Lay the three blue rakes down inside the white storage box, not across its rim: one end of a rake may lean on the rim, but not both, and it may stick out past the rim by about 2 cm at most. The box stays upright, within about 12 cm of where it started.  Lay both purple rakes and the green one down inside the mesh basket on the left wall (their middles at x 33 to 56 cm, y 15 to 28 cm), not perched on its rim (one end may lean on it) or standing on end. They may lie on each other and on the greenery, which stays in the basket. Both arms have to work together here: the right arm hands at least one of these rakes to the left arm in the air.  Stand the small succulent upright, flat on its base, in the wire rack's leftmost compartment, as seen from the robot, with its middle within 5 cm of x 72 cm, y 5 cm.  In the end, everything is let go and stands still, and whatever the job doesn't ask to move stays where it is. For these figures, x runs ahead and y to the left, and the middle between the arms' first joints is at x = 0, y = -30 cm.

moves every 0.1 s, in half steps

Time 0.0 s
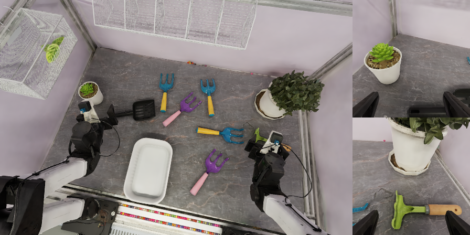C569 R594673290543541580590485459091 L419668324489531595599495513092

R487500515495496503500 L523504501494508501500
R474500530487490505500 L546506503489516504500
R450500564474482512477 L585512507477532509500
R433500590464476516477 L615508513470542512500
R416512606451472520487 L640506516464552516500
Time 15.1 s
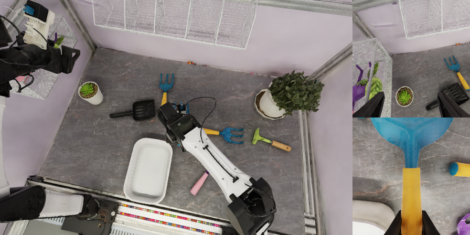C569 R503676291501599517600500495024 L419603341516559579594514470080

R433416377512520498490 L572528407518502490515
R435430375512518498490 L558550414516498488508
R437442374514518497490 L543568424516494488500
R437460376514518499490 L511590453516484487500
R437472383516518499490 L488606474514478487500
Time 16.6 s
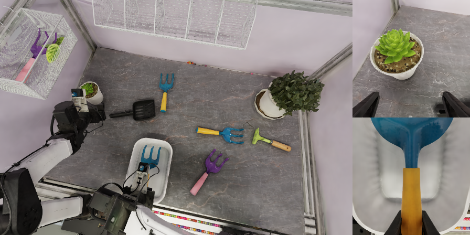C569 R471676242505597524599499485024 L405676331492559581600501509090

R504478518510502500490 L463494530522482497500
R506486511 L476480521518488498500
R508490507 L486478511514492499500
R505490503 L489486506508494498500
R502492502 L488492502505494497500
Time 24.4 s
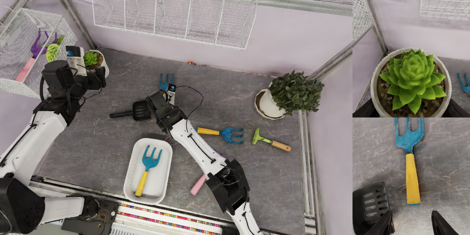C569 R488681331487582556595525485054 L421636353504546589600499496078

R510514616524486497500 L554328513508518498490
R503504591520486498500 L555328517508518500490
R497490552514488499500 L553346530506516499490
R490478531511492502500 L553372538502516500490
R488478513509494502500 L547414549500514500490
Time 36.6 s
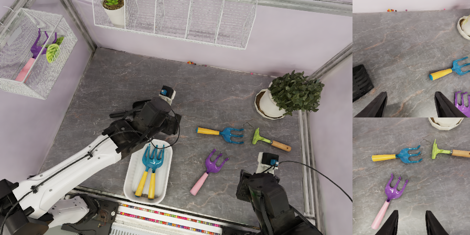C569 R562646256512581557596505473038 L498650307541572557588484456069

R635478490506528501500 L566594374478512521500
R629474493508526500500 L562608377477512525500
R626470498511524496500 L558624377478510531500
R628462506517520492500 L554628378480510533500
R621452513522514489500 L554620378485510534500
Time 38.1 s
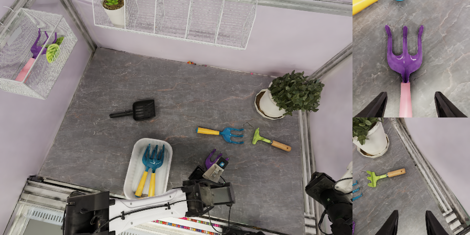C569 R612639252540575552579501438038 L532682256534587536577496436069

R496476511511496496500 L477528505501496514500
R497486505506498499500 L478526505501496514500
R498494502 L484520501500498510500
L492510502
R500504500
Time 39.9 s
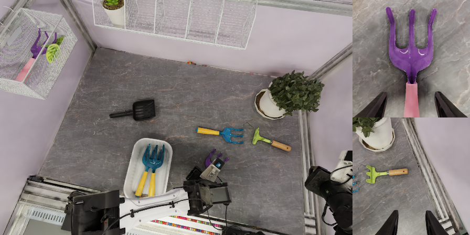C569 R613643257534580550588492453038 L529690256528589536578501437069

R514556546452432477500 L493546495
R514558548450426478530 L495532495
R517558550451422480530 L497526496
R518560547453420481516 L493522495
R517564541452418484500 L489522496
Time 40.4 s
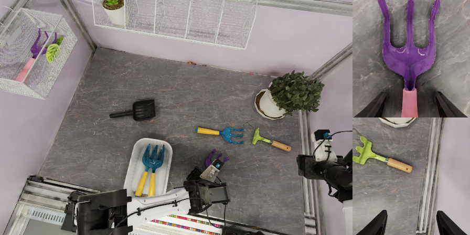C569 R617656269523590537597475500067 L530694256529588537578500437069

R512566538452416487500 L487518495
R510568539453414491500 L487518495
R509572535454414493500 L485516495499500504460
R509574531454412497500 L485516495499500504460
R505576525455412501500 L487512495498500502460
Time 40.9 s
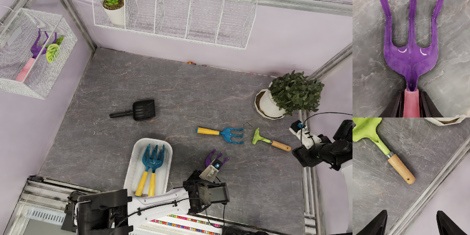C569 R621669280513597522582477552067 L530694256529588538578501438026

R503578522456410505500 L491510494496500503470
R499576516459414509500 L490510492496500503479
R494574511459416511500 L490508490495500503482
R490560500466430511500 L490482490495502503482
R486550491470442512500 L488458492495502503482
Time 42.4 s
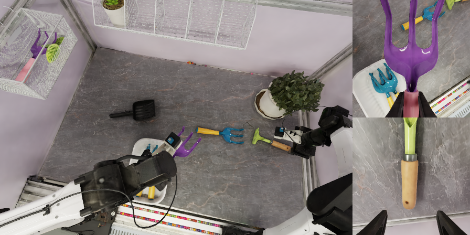C569 R622685286499600499538501593067 L492639266541585534576489437020

L363316527511502485490
L357322530513496485490
L351336537516486488490
L347344540518478490490
L345358549525470491490
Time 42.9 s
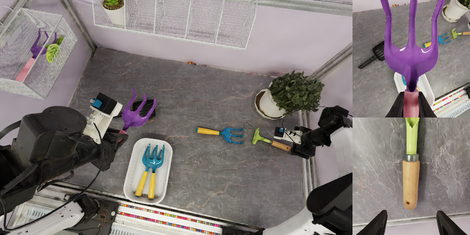C569 R621685286499600499537501593067 L462606280540577550586486452020

L346366557529466492490
L352386572530464498490
L358396585531464502490
L361408599532470506490
L363412606535476509490
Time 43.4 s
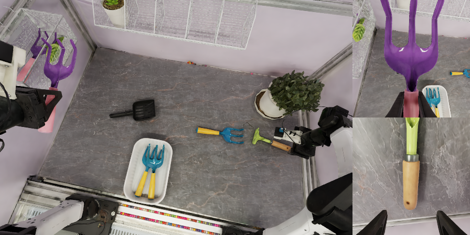C569 R621685286499600499537501593067 L427588300517568571599490487020

L365422616538488515490
L368428622541496520490
L371440633544504525490
L374446641549510531490
L391458635547516531490
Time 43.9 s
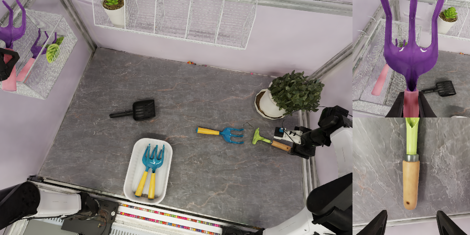C569 R621685286499600499537501593067 L395587326502561579600498499020

L406460626545520531490
L435462599538520527490
L455458577534520526490
L482442543531516522490
L499424516533514520490
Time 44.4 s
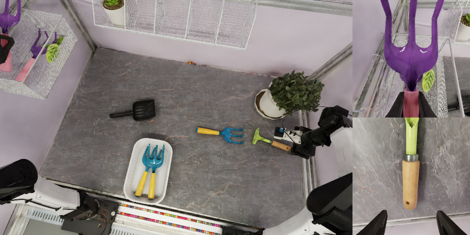C569 R622685286499600499537501593067 L382594343502556583600505494020

L509420502530510516490
L508426498527510513490
L509430496523508512490
L509432494523508512490
L507438494521506512490
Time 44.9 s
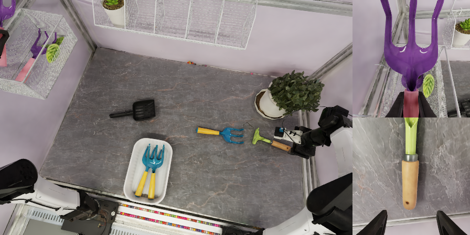C569 R622685286499600499537501593067 L383588343503549587599510491020

L505460495514504507490
L503476493507502505490
L503484493
L501492496
L501498496
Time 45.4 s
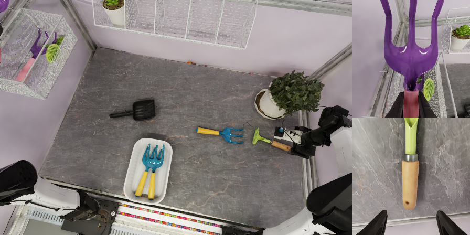C569 R622685286499600499537501593067 L383584343503545589599513490020

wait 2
L500506500
L498508500
L498508502
L498508502
L498508502
L498508500
L498506500
R501516496500504500500 L498522509492500500490
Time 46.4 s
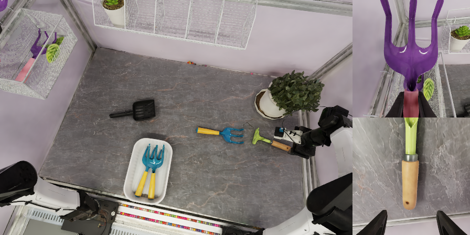C569 R622685286499600499537501593067 L383583342503545589599513490020

R502532489502506500500 L497536515485500499490
R500550490500506500500 L495564515478500501490
R498560488 L495592515470500502490
R502546498 L496620511460500504490
R504538497 L498628509456500505490
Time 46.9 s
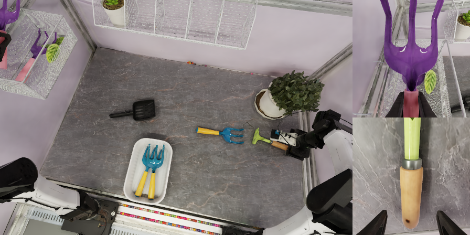C569 R621692286499600500538501592067 L382593343502556583599513489020

R501530496 L500626508457504507490
R499526494 L499632506457504507490
R498522492 L497624505458504505490
R498518490 L499610504462504506490
R496514489 L499576506474504503520
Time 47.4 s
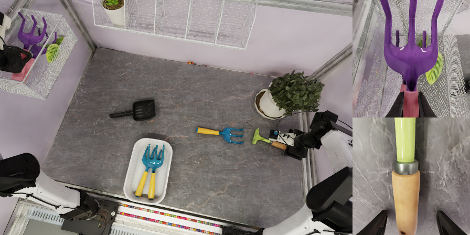C569 R622695287500600501538499592067 L382611343501572569598513485020

R496512489 L501552504482504504519
R495510487496504503460 L503536504488502501517
R495510487496504503460 L503534504490502500500
R496508489498502502460 L503510504497500496500
R497506495500502500472 L503486504507498494500
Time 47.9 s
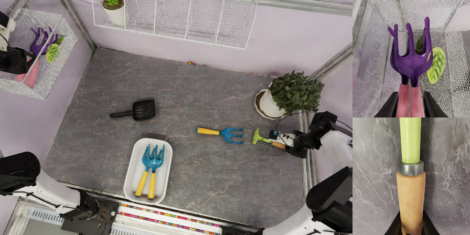C569 R622695286500600500539500592023 L382612343501573568598514484037

R497504495500500500478 L503442505523496491500
R497504495498500502478 L505402505536494488500
R497478495498502502478 L519370502548494484500
R496454493 L525344495556494482500
R470436472504514507490 L572362483552496473500
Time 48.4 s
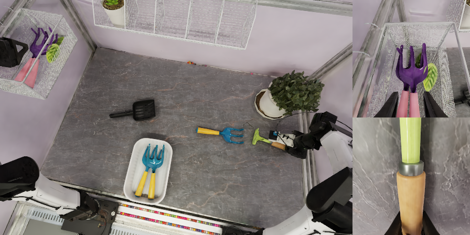C569 R621695285499600499540501592023 L384598344503560580599510489037

R447420454509526512490 L615396474541496461500
R404414440519544521490 L646442467530500449500
R375410440527556529490 L664460474525502444500
R351410470528556537490 L654488474522502438500
R340412505529552541490 L642504474521498434500
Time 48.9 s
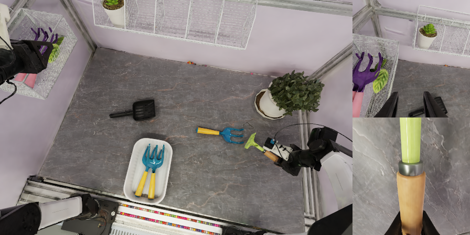C569 R601685271486599505562504578023 L414593335520545587598483486037

R334408539524544546490 L629528471516498431518
R330408546519540551490 L621534473518496429518
R331406550510536555490 L611542473516498429510
R329404544502532557490 L607548474515498427500
R327400544494528559490 L600548471513502428500
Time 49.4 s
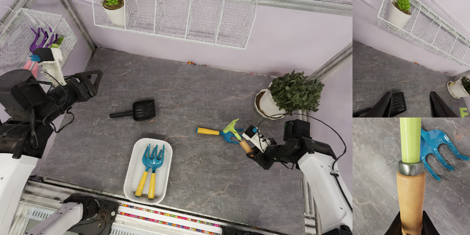C569 R570674278462592513572520566023 L440612325540535585583446483055

R331392550492526559490 L599546467511504426500
R331390552486524560490 L600540461509506425500
R331398550478522560490 L603538456506510423500
R330408546466520560490 L602532448502514422500
R329410544461518557490 L601530444500516420500
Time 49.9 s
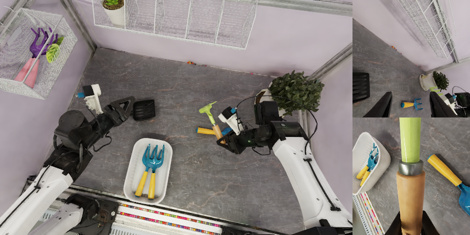C569 R538661287438578507569549553023 L463633314559521578553417483055

R329406542455516557490 L598524439496518421500
R331402542452514555490 L597526437492522422500
R338402538449510549490 L589518449489520427500
R348404534446508546490 L582504460487520429500
R380414521455506538490 L563474491493512438500
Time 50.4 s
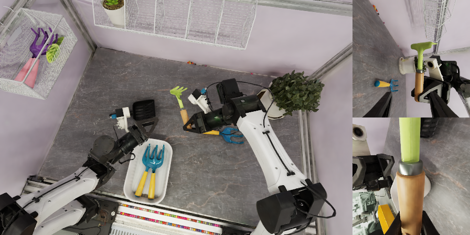C569 R506651297421560491555578531023 L483648302575508566517402492055

R406426511461504531490 L550454512497506446500
R449440499474504522490 L526446515502500459500
R473450498487502517490 L513444514506498470500
R489458496495502513490 L504454507508498480500
R494462499501500512490 L503468505505498487500
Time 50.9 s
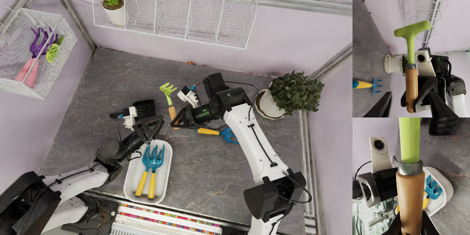C569 R497647297417553484551585516023 L487645303576495564500400493055

R494462501504498511490 L503478505502498491500
R494464501506498511490 L503484505503498493500
R495468503508498511490 L503488504
R496478503506498507490 L503494504
R498484502507498505490
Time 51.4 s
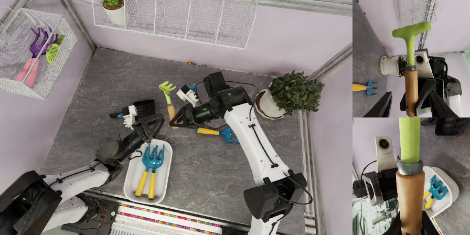C569 R496644297415549483547587516023 L488642304576492565497400492055

R499486504507500503490
R500496502
hold
hold
hold
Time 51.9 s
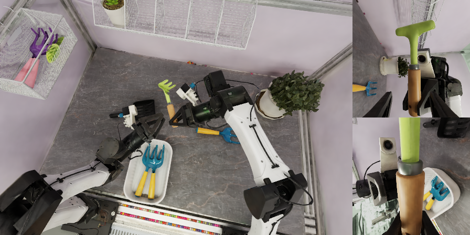C569 R496643297414549484546587517023 L488642304575492565496400492055

hold
R504498497
R504498497
R504496497
R502496498
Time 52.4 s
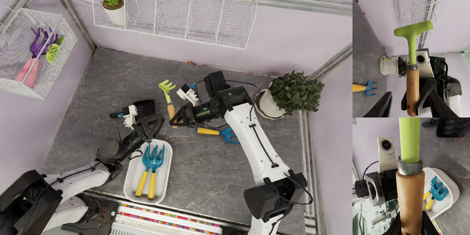C569 R496644297414549484546587516023 L488642304575492565496400492055

R502494498
R500492498
R500494498
hold
hold
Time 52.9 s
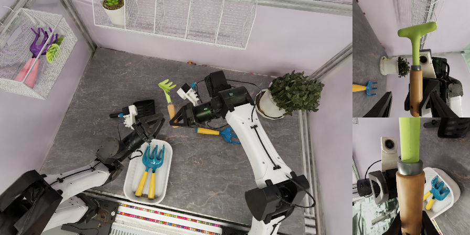C569 R496642297414548484546587517023 L488642304575492565496400492055

R500504500
R500506500
R500504500
R500504500 L516494507498500498500
L533486513
L544486525
L544492534496496499500
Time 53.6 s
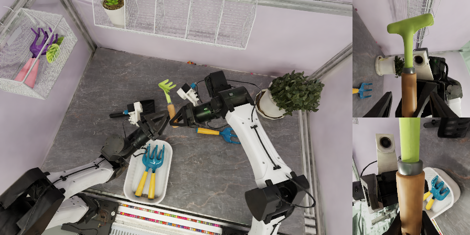C569 R496642297414548484546587517023 L494639306576489564495401490055

L536504537494494501500
L532510534492496502500
L517508523494496501500
L507508513494498501500
L499510504
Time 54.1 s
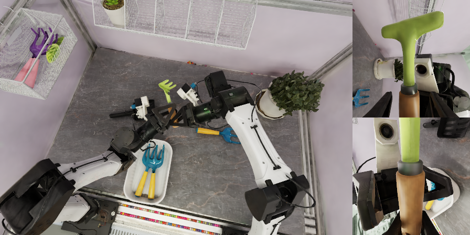C569 R496642297414549484546587517023 L499639311575491565495401491055

L498508502
L498506502
L498506502
L498504500498498500460
L498502500498498500460
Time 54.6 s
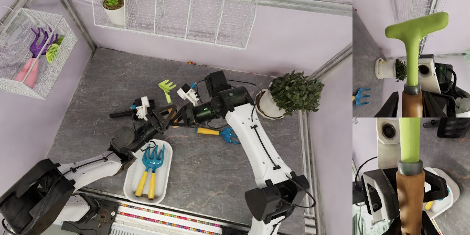C569 R496643297414549484546587517023 L499639311575492566496400492030

L498502500500500500463
L498502500498500500479
L498502498498500500479
L498502498498500500479
R498500500500500500522
R498502500500500500522
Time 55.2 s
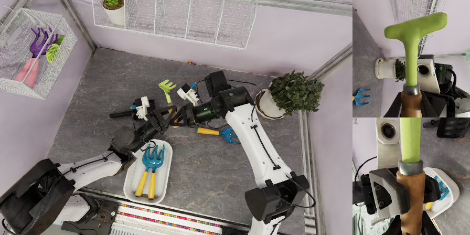C569 R497643297414550485547587517033 L499639311575492566495400493022

R500502500500500500520
R496496499
R515488501 L482492483506500501490
R532482506500498502500 L463488471509500502490
R545496509513492493500 L441466473513496512490
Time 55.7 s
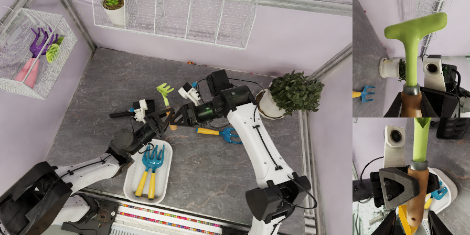C569 R499640297414550486546586521044 L496642309574496567498400497022

R554522515523486485500 L431438484521492520490
R552574514531476471500 L417410505527484533490
R546616513538470459500 L411412515528482545490
R554630513547464451500 L407420524523480559490
R566630515552460448500 L406420530520478565490
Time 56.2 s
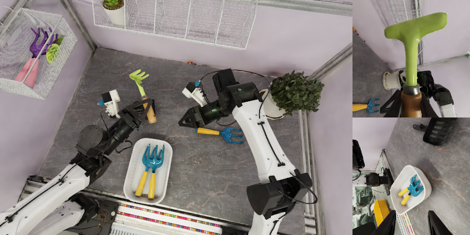C569 R506649299424564488552571549044 L477621311565497576517403481022

R580622520556456445524 L402420529517480570490
R589612524558454445524 L399424525513480573490
R601602526556450443513 L395426526508480576490
R610592526555448441500 L397426524506482576490
R612580528551444440500 L396424522503486575490
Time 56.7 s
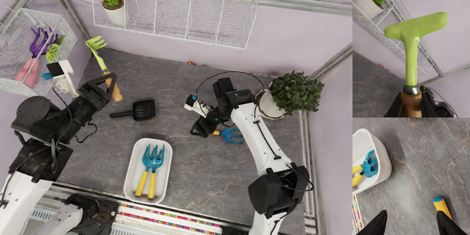C569 R520669302449586492547535581068 L454598318549510587556420478022

R611576524547442439500 L395424524501488573490
R607564523541442442500 L398432530497490572490
R602560518533442444500 L400436531492492571490
R586542511527452452500 L396452538490494570490
R573530505520462461500 L389468544490496570490
